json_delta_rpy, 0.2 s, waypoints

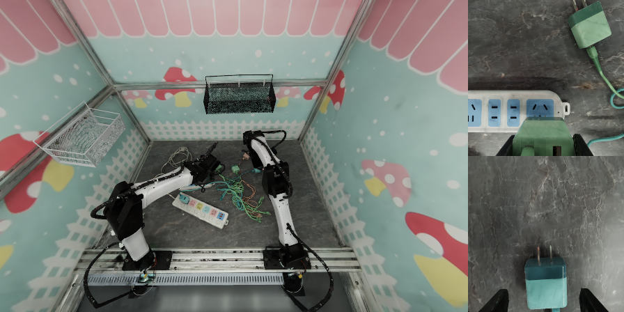R 475 -232 59, 3 -31 -95, -99 -14 2, 57. L 360 75 91, 46 6 -89, 11 -99 -2, 40. Camera -58 -76 795, 63 0 -77, -1 -100 0

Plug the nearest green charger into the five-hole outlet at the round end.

{"right": {"grip": 0.62}, "left": {"grip": 0.00}}
